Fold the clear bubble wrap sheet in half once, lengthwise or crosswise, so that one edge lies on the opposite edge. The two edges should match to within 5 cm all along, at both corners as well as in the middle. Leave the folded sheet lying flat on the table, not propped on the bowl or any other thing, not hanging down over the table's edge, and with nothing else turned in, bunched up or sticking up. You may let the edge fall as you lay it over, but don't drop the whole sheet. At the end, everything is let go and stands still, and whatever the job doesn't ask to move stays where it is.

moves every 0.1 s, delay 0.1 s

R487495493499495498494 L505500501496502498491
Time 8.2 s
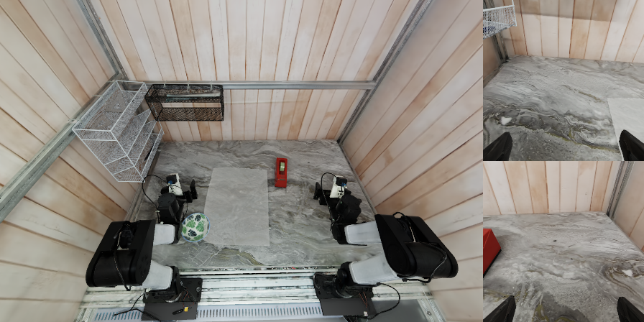C551 R600672355511523597599500489092 L435669357494522597599493507091

R475490486498489497494 L510500503491505495491
R467486482498486495500 L513498504489506494495
R461486480497483495493 L515494506489508492490
R459496478494482494493 L517499505487509491490
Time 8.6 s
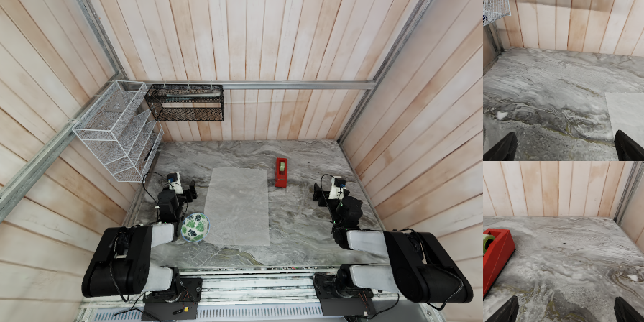C551 R593665352502520598600497499084 L437669358498529596599490505080

R460504477491483494500 L517505503485509491495
R459508476491483493493 L518506502485509491490
R459510475490483493493 L519503501485509490490
R461510476491484493500 L519501501486509490495
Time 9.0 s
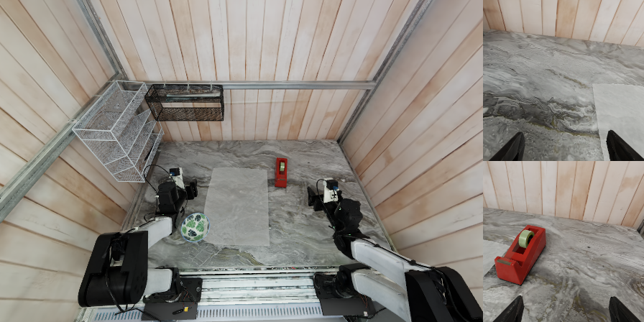C551 R578663345483524596598491519075 L442671359510544589598481498066

R462509475492484493493 L519499501487509490491
R462508475492484493494 L519500501487509490491
R464506476493484493500 L518501501487509491495
R464503477494485493493 L518503501486509491490
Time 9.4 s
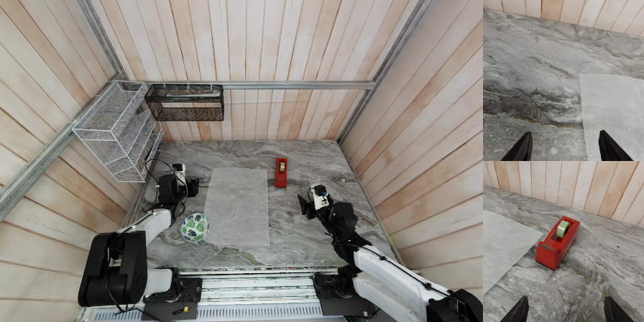C551 R567665338469531590593488536069 L446671360519552583596474494057

R463500479495485493493 L519507501484509490490
R464496481497485493500 L518508500484509490494
R465495481498486494494 L518507499484509490490
R465495481498486494494 L518507499484509490491
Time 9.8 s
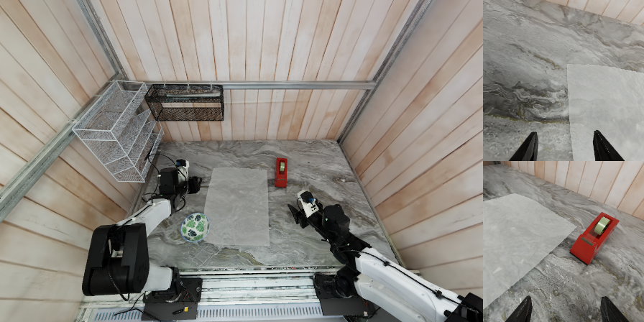C551 R554666330455538581583484553061 L450673362530561573593466490043

R465494481498487494500 L517506499485508490495
R465494482499487494493 L517506499485508490490
R465497482499487494493 L517506498485509490490
R467499483498488494500 L516505498485509490495
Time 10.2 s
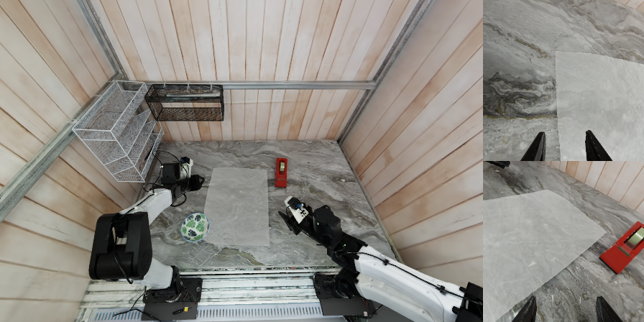C551 R540667322443544569570481569052 L455675363541569560589456489029

R466499483498487495493 L517505498485509490491
R464497483499486495493 L517506497485509490491
R464497483499487496500 L516506496485509491495
R462499482499486496494 L516507495485510490490
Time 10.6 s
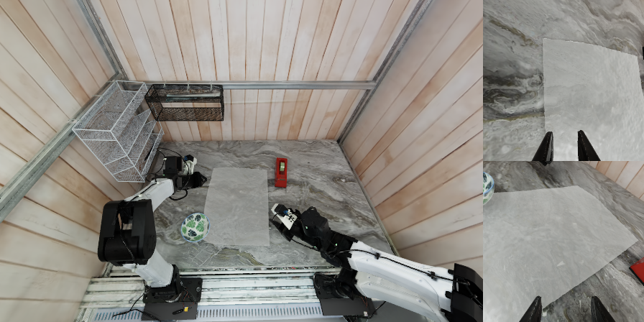C551 R530669316437550559558480579045 L458677364549572549585448490021

R461500481499485496494 L516507495485510490490
R463500482499485497500 L516507495486510490494
R461500481500484497500 L515507494485510490500
R459501480499483498500 L515506494485511490500
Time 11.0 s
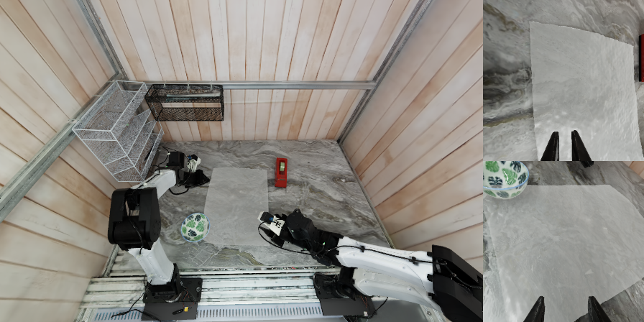C551 R520674310433556548545479587040 L462680365558574535580441492010

R459501480499483499500 L514506494485510490500
R459503481499483500500 L514507492485510489500
R460504481499483500500 L513508490484510489500
R461505481499483500500 L512507490485509489500
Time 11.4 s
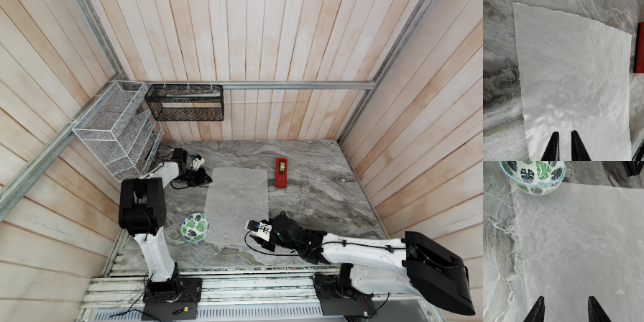C551 R510679304430562535529480594040 L465684366566573520575434494010

R470500486500487502500 L510503490488507491500
R475500489500489502500 L508501489489506492500
R479501491500490502500 L507500491491506492500
R479503491500490502500 L506500493491505493500
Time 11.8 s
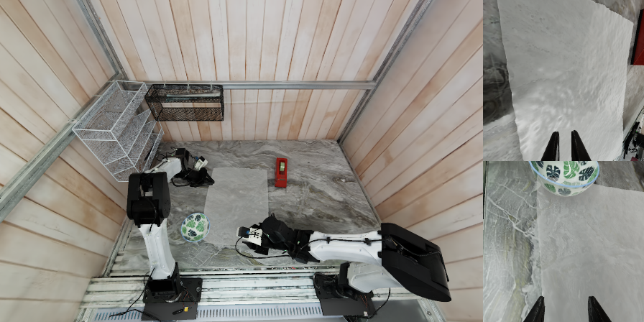C551 R504683301428565526518481597040 L467686366570571511571430495010

R481502492500490502500 L506502492491505493500
R482499492500491502500 L505501492492504493500
R483497493500492503500 L504499492493503494500
R484496494500493503500 L504498493493503494500
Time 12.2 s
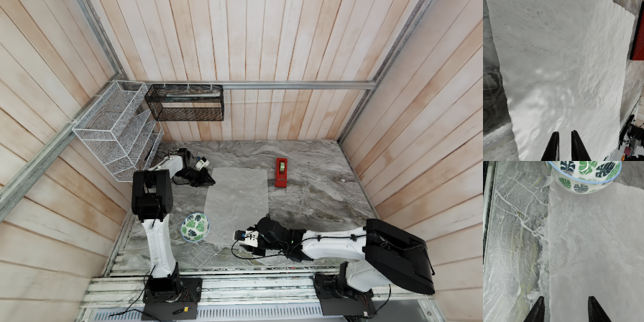C551 R501687299428566520511482598040 L467688366572569504569428496010

R485498494500494502500 L504498494494503494500
R485499494500494502500 L504499495494502494500
R486498494500494502500 L504499493494502494500
R488496495500495503500 L503498493494501495500
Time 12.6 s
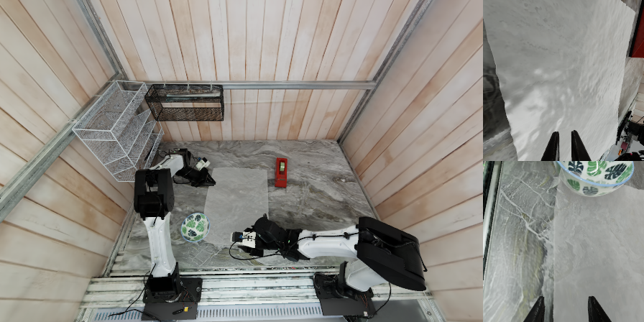C551 R499689298427567518508483598040 L468689366574568501568427497010

R490494496500496503500 L503496494495501495500
R491492497500497503500 L502496495496501496500
R491493497500497503500 L502496495496501496500
R492493497500497502500 L502498496497500497500
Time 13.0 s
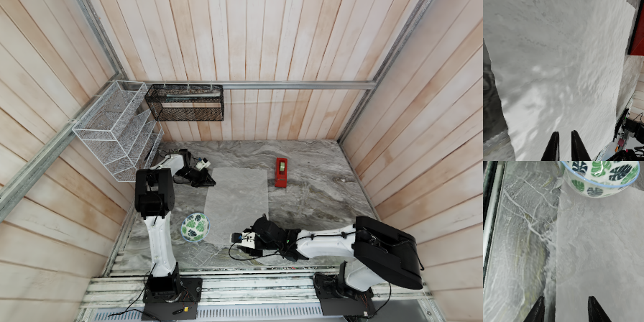C551 R499689298427566517507483598040 L468688365575566499566425498010

R492493497500497502500 L502499496498500498500
R493495497 L501499498
R496498497
R499501498
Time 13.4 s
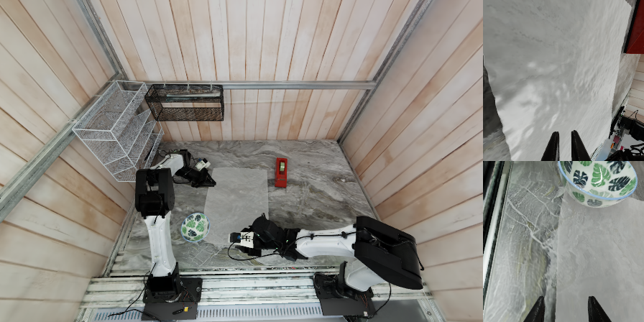C551 R496687297425564515505483598040 L468688364576565498565424499010

hold
hold
hold
R501507501 L499505501
R502513502 L498509502
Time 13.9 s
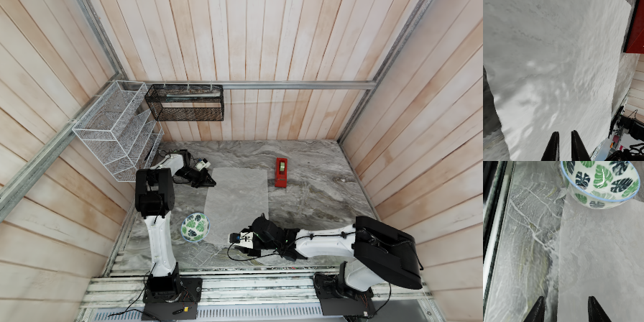C551 R496687297425565515504483598040 L468688364576565498565424499010

R502516502 L498514502
R502515502 L499516502
R503513502 L499516502
R504512501 L500514501
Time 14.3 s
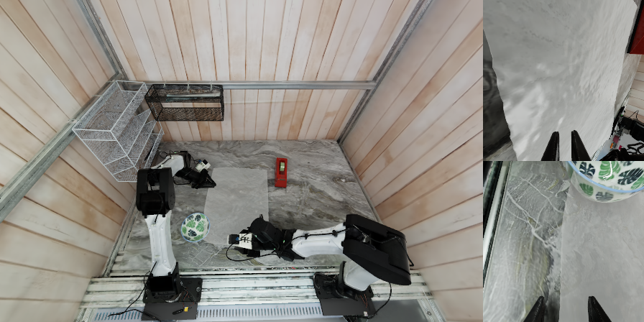C551 R495692297426565514504483599040 L468691365576565498565424500010

R505510501 L499512501
R505509501 L500512501
R505510501 L500513500
R505512501 L500513500
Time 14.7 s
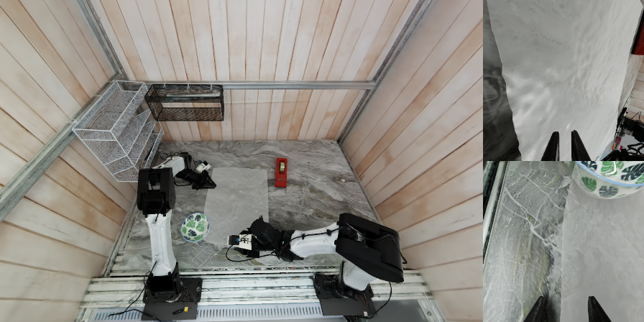C551 R495694297425565514504483598040 L468693365576565498565424499010

R506510501 L500511500
R506507501 L500508501
R507505500 L500506500
R507506500 L499506500
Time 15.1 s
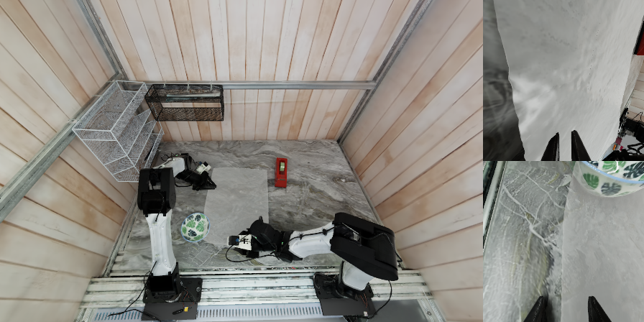C551 R495695298425564514504483598040 L468695365576565498565424499010

R507506500 L499506500
R507506500 L499506500
R507506500 L499506500
R506505500 L500506500
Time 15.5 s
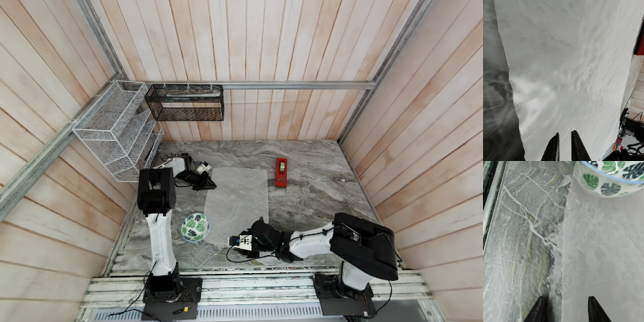C551 R495695297424563515504482598040 L468695365577564498564423499010

R505506499 L499505500
R505506499 L499505500
R505506499 L499505499
R505505499 L499505499
